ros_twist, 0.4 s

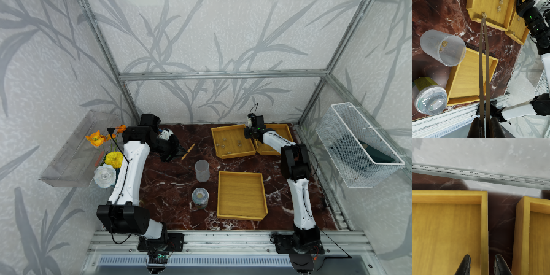R 623 -167 57, 71 11 -69, 16 -99 1, 24. L 288 191 297, 24 -65 -72, 30 -65 69, 8. Camera -125 69 888, 64 4 -76, 2 -100 -3

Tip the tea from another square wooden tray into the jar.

right_twist: {linear: {x: 0.000, y: 0.001, z: -0.023}, angular: {x: 0.00, y: 0.00, z: 0.00}}
right_gripper: {position: 0.024}
left_twist: {linear: {x: 0.000, y: 0.000, z: 0.000}, angular: {x: 0.00, y: 0.00, z: 0.00}}
left_gripper: {position: 0.000}
